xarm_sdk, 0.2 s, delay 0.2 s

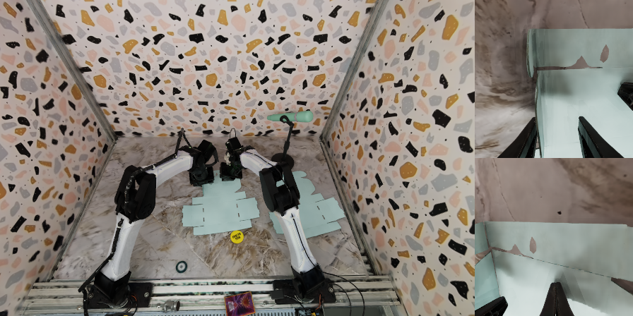R 464 -29 15, 13 45 -89, 9 -89 -44, 0. L 427 53 31, 16 -11 -98, 14 -98 13, 40. Camera -142 -67 858, 66 -3 -75, -2 -100 1
right.set_servo_cartesian([464.0, -28.6, 15.4, -153.7, -8.9, 1.7])
right.set_gripper_position(0)
left.set_servo_cartesian([427.2, 52.7, 30.8, 172.5, -8.4, 9.0])
left.set_gripper_position(369)

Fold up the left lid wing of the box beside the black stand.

right.set_servo_cartesian([458.9, -31.1, 3.5, -155.3, -7.7, 1.9])
left.set_servo_cartesian([422.2, 57.4, 29.2, 174.3, -8.1, 9.4])
left.set_gripper_position(362)
